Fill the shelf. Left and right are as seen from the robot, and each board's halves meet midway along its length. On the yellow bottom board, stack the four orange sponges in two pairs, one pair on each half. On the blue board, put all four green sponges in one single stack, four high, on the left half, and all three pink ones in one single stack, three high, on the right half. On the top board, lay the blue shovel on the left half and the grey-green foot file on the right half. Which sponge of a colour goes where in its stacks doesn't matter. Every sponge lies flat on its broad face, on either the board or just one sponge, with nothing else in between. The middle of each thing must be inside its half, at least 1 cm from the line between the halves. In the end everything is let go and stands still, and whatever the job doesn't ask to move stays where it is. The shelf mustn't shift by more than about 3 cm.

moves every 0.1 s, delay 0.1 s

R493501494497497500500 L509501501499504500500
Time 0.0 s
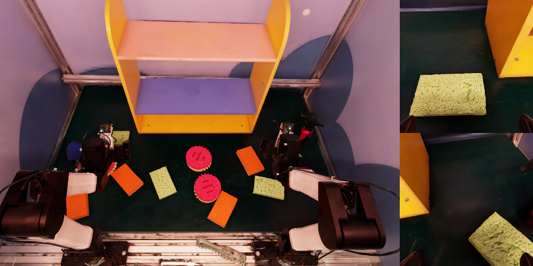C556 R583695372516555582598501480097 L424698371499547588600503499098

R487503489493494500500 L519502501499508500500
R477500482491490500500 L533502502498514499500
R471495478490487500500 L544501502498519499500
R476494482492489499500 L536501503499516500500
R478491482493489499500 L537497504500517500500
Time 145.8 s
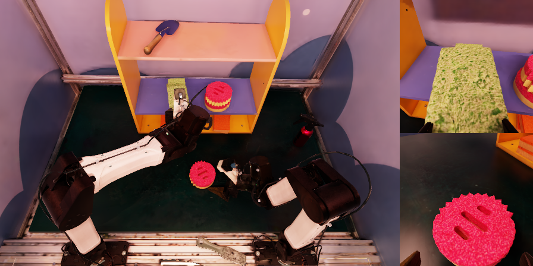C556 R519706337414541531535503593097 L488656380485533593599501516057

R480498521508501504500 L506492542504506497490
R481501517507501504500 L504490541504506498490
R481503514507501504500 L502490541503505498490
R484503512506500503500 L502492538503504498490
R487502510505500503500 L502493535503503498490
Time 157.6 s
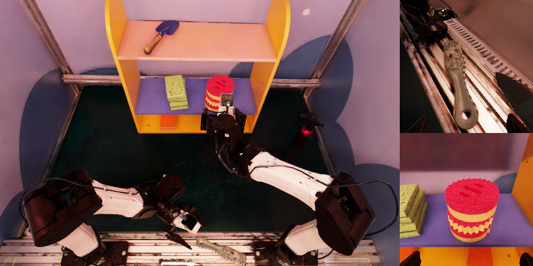C556 R523653376499522597600501500097 L506704284574546451444500417074

R505506491
R504504495
R502503498
R501503499
hold
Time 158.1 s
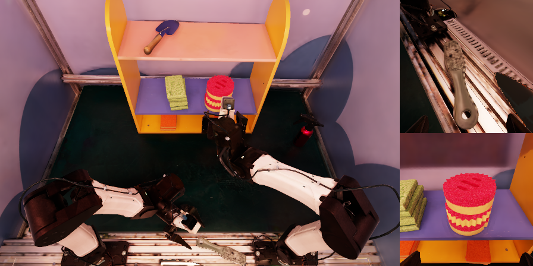C556 R524654374500524597600501500097 L506704284574546451444500417074

hold
hold
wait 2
R507503502498500498500 L504502503501497500490
R515506503496500497500 L508504505503494499490
R528510504493501495500 L512505508504490499495
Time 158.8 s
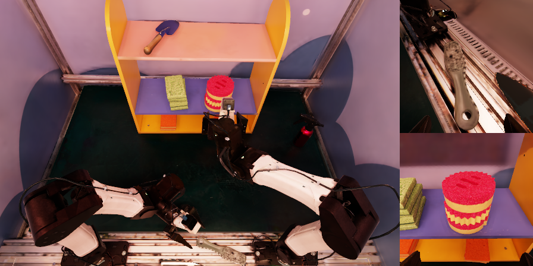C556 R525655374501525597600500499097 L506704284574546451444502417067

R538513504491500495500 L514505512504487498500
R529511503492499495500 L513501513503488498500
R529511501492499496500 L513501512502488498500
R530511501492499496500 L512502509502488498500
R528511500493499497500 L510503506501490499500
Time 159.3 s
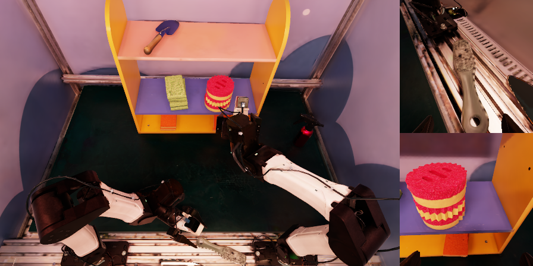C556 R538657375507532594600496494097 L509706285579546459451505413065

R533510499493500497500 L509503506500489498500
R533511497492500498500 L511501507500488497500
R529510497493500498500 L509501507500489497500
R530511495492500498500 L509501505500490496500
R531512493492500498500 L510500506500490495500
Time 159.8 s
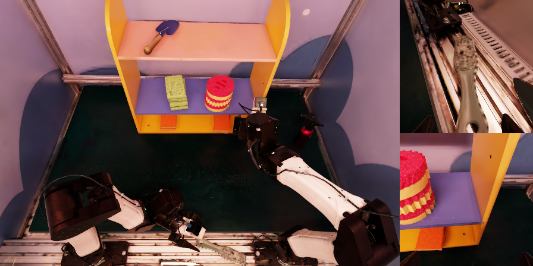C556 R553659374513538591599494489097 L510710283581546464458504409065

R527512494493500498500 L509499505500491496500
R529512491492500499500 L506503504499493497500
R529513489492500500500 L504505503499494498500
R525511491493500500500 L503506502499495499500
R525512488492500500500 L502506501499496501500
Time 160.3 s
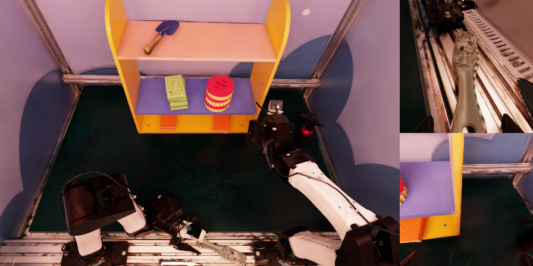C556 R567662371518545588598492483097 L510714282583545467462502408065

R526513486492500501500 L502505503500497501500
R522513488493499500500 L502505504500497501500
R524514485492500501500 L501504505500496501500
R524515483492500502500 L501505505499496502500
R530517478491501503500 L500504505499496502500
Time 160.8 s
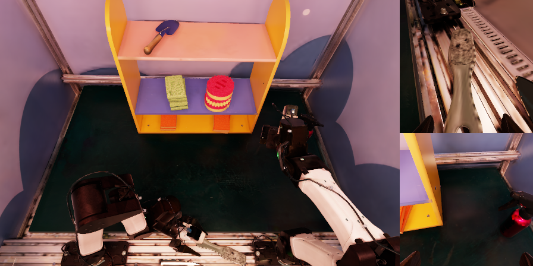C556 R578665366522551583597492479097 L511715281583545466461502408065

R530518475491502503500 L500504505499496503500
R526518474491501504500 L500504504499496503476
R523519473490501505500 L500504504499496503476
R520520471490501505500 L499503504499497502460
R518520470491500506500 L499503504500498502468
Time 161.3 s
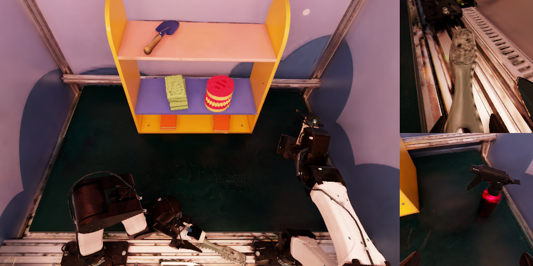C556 R593669355528558577595494470097 L511715281583545467463501407038

R515521469491500507500 L499502503501498502476
R513521469492501507500 L499502501500499502476
R510520471493501507500 L497500501500499503476
R509519472494502507500 L496497501499499505490
R509513478496502506500 L494495499498499507490
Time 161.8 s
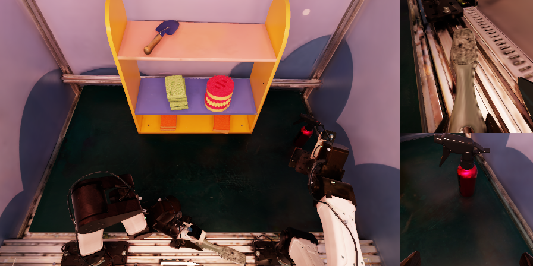C556 R602674343531565570592497462097 L511715281583546467463500407034

R509508485498502504500 L494492497497500507490
R504505493 L496487497497501505490
R500505498499498502500 L499482498498502503490
R497505500499497502500 L501477498498501502490
R497504501499497502500 L503472499
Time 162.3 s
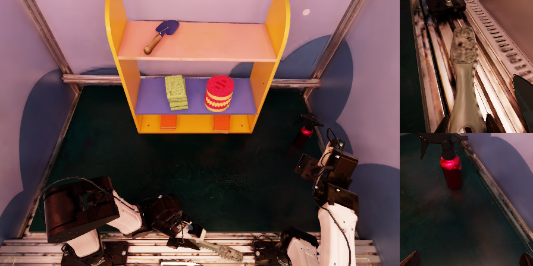C556 R606676337533566567590499456097 L508713281579553469466495406034

R497503501499497502500 L510465508501497499490
R498503501499497502500 L516460518503493498490
R498503501 L523456525505491497490
R498502501 L525456528505489496490
R498501501 L523461525504490496490
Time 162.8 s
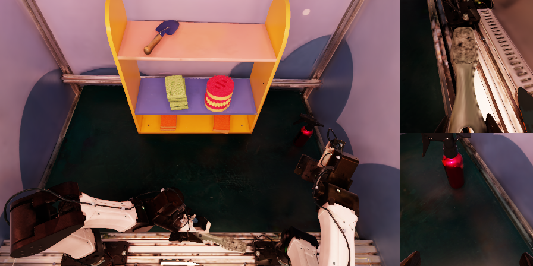C556 R605676337531567568591500458097 L511703286579557477475496403034

L521461527504489495490
L522457529505488494490
L522456527505490492490
L523450528506489491490
L522448530506488491490
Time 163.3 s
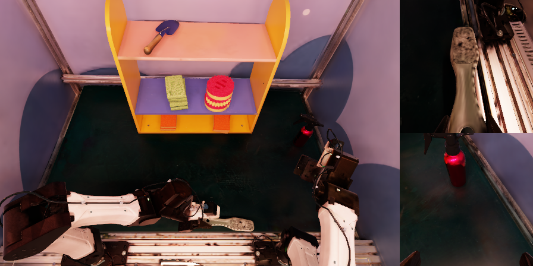C556 R605677337530567568591500459097 L517696296579560493490501400034

L520450526506490491490
L519447528506489490490
L518445530506488490490
L516448526506489490490
L516443528506488489490
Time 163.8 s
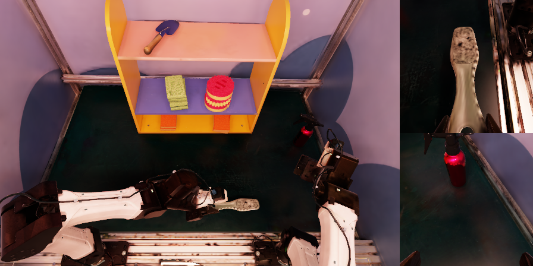C556 R605677337530567568591500459097 L521687306579561509506506400034

L514441528506487489490
L513443525506489489490
L512439527506488488490
L510437528506487488490
L509441525506489488490
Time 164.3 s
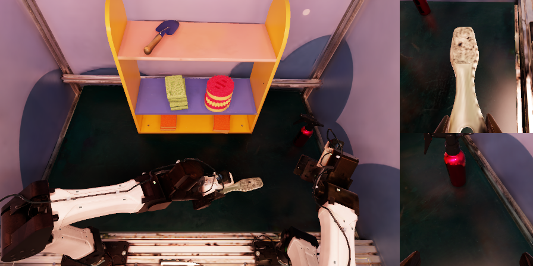C556 R605677337530567568591500459097 L524676315577559524522510403034

L508437526507488488490
L506437526507487488490
L505441523506488488490
L504438525506487487490
L501437526506486487490
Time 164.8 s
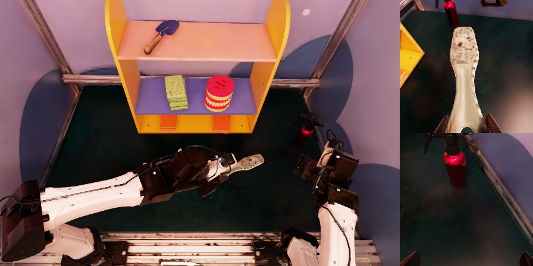C556 R605677337530567568591500459097 L525664324574555539538514409034

L501441522506488488490
L500438523506488487490
L498439524506487487490
L499445521506489488490
L498443523506488487490
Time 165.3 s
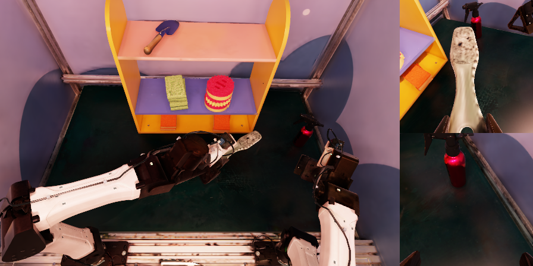C556 R605677337530567568591500459097 L523651332568549554553516417034

L496443523506487488490
L497449520505489488490
L494445522505489487490
L492444523505488487490
L494449520505490488490
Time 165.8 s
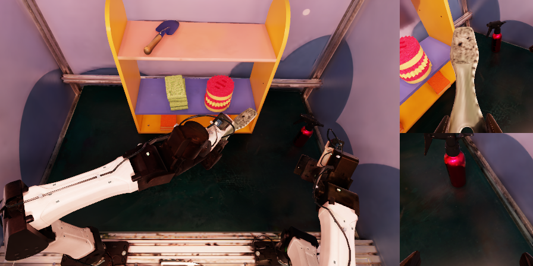C556 R605677337530567568591500459097 L521639340562544565566516427034

L493447521506489487490
L490447522506489487490
L493453519505491488490
L490449521506490487490
L489447522506490487490
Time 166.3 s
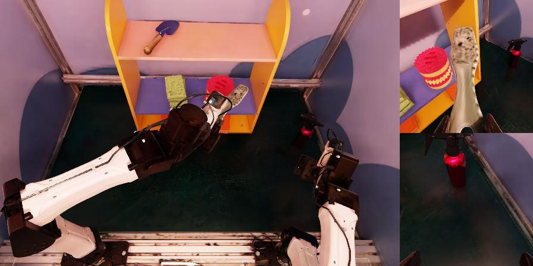C556 R605677337530567568591500459097 L517628348554538575577514438034

L492453518506492488490
L490452522506492487490
L489452524506492487490
L492457520506494488490
L491455524507494488490
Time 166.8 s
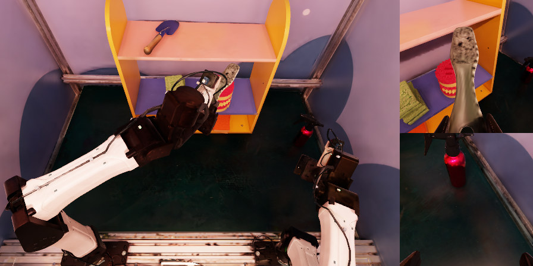C556 R605677337530567568591500459097 L513618357546533582585510449034

L491455526507495488490
L494458522507497488490
L493459527507498488490
L495460529508499488490
L499459528508501487490
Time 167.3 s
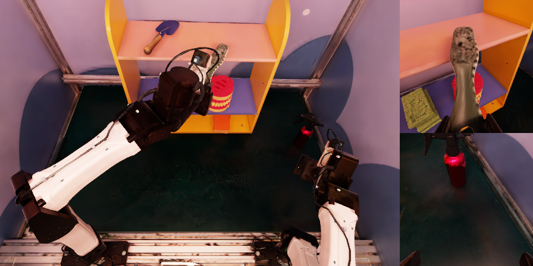C556 R605677337530567568591500459097 L508612368539529587590507457034

L498464528508502489490
L500466522508503489490
L501465519509504489490
L502465516509504490490
L504464510510505490490
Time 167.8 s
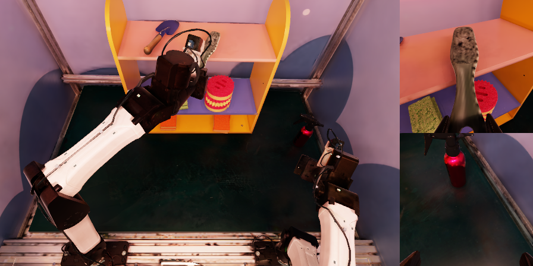C556 R605677337530567568591500459097 L504612380535529589592505462034

L504463507510504490490
L504464505510504491490
L503464506510503491490
L502465508510503491490
L502466508510503491490
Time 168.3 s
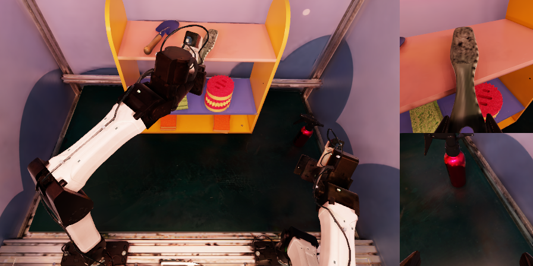C556 R605677337530567568591500459097 L503612383534529589593504463034

L502466507510503492490
L503464505510503491490
L505462502510504491490
L505462501510504491490
L505463500510504491490
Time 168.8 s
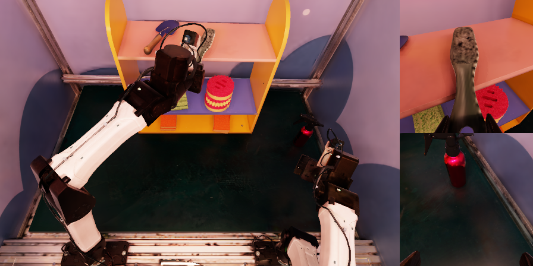C556 R605677337530567568591500459097 L502613386533529590593504464034

L505464500510504492490
L505465500510504492490
L505465500510504492490
L505467500509504492490
L504474499508503494490
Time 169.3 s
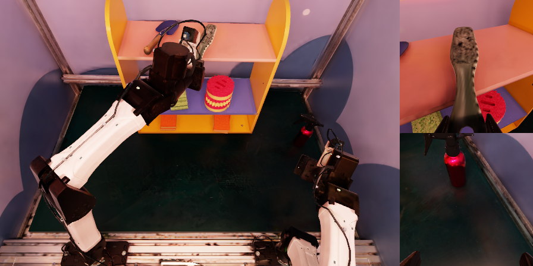C556 R605677337530567568591500459097 L503610386535526590593503463034

L503482499506502496490
L501490499503501498490
L500495499
L499498499
L499498499
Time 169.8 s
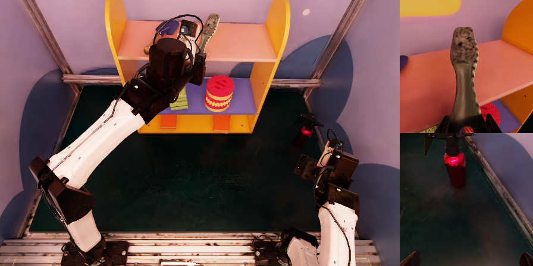C556 R605677337530567568591500459097 L504604386538519590592500461034

L499499499
L499499499
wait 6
L500501503
L503503506499500501490
L506505513
L509512520497501503490
L511522525495501505490
L512528526494501506490
L513528524494501505490
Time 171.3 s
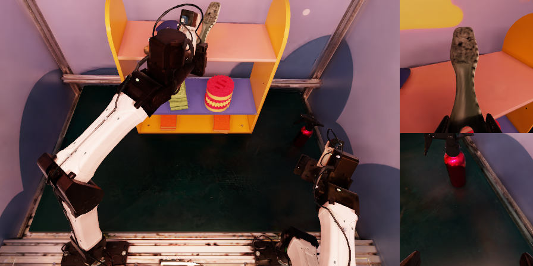C556 R605677337530567568591500459097 L505600391538515591592500462034

L512525521495501505490
L511522520495501504490
L509520519495501504490
L509519518496501503490
L509520518496501503490
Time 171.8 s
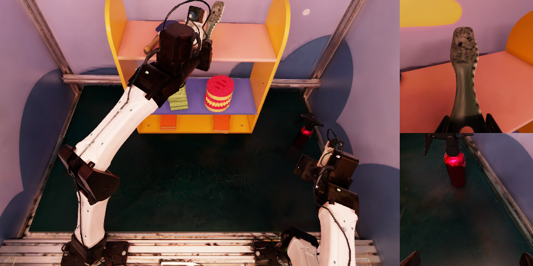C556 R605677337530567568591500459097 L508601398538516591592500462034

L510519519498501502490
L511517521500501500490
L510522519
L509523516
L507524511498501502490
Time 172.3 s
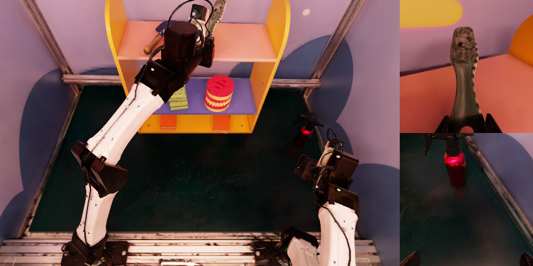C556 R605677337530567568591500459097 L510603403538515591592500462034

L506528509497500503490
L505528507496500503490
L503520505497501502490
L502510503
L502505502
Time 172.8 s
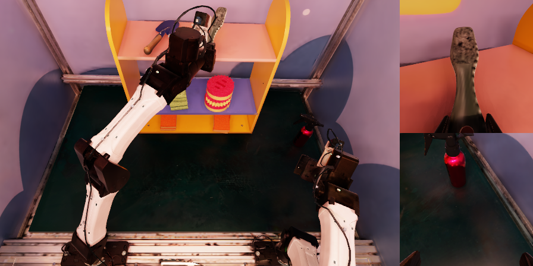C556 R605677337530567568591500459097 L511609405537518591592501462034

L502506502499501500531
L501506502499500501531
L499504497499500500523
L496503491
L492499482
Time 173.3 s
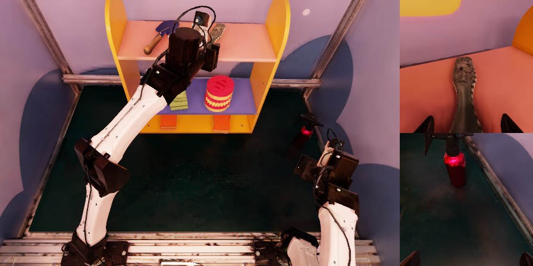C556 R605677337530567568591500459097 L511609405538517591592501461064

L489495476
L488488471499499499500
L487481468
L488479466502499497500
L489482466502499497500
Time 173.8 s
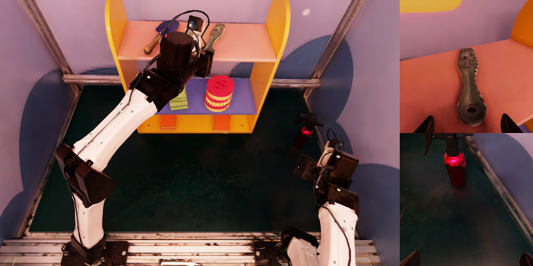C556 R605677337530567568591500459097 L506608397538519591592502461064

L488488469501498497500
L488492471501498498500
L489497473500497498500
L489499474500498498500
L492499481500498498500
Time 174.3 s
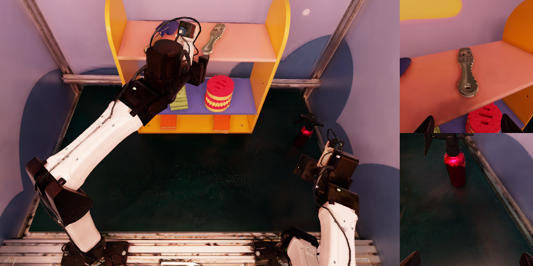C556 R605677337530567568591500459097 L502605385538517591592502461064

L492499484499498498500
L493500486499498498500
L494504486
L495504486
L496501490
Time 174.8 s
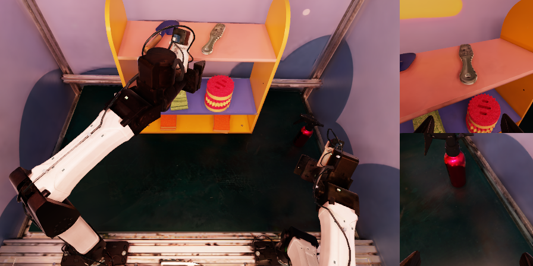C556 R605677337530567568591500459097 L499605379539517591592502461064

L497502491
L497503492498498499500
L497506491
L497506490497499500500
L496506492
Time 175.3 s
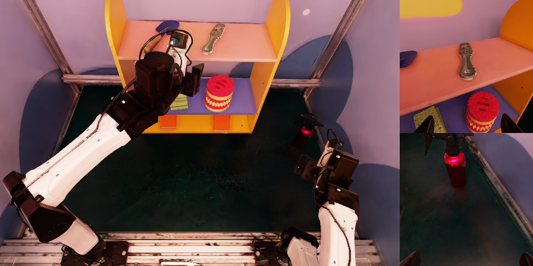C556 R605677337530567568591500459097 L499605377539517591592502461064

L497504494
L499505495
L499507496
L499507497497499500500
L499506497
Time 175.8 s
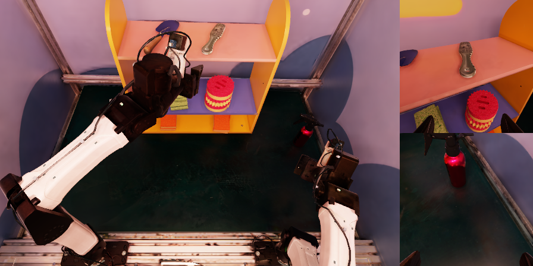C556 R605677337530567568591500459097 L498605376539517591592501461064

L499504498
L499503498
L499503499
L499502500
hold
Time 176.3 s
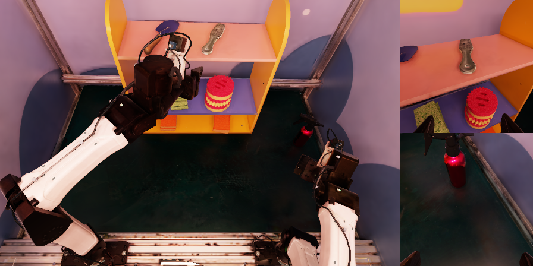C556 R605677337530567568591500459097 L498606375538518591592500461064

hold
hold
hold
hold
hold
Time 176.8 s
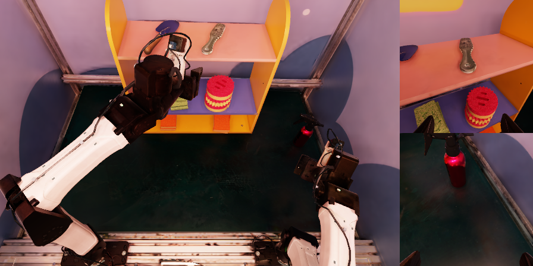C556 R605677337530567568591500459097 L498606375538519591592500461064

hold
hold
hold
hold
hold
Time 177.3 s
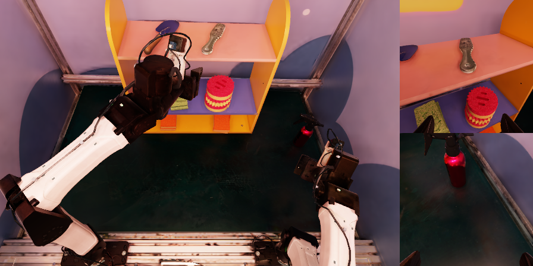C556 R605677337530567568591500459097 L498606375538519591592500461064

hold
hold
hold
hold
hold
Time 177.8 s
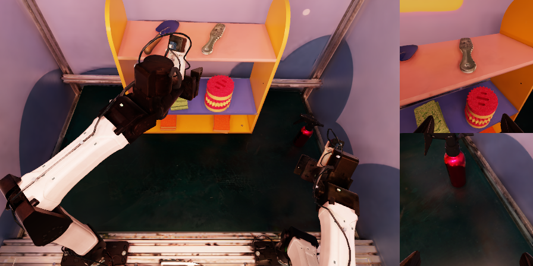C556 R605677337530567568591500459097 L498606375538519591592500461064

done
